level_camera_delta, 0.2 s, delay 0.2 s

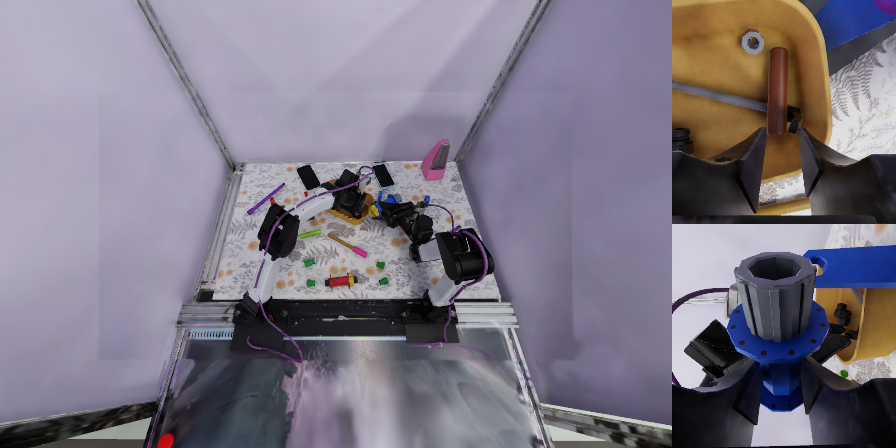R 165 798 547, -48 3 88, 2 100 -2, 34. L 69 882 590, 48 79 38, 75 -15 -64, 33. Camera 958, -2 86 51, 100 2 0

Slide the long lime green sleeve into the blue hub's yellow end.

R500500500500500500466 L468440486506509497509
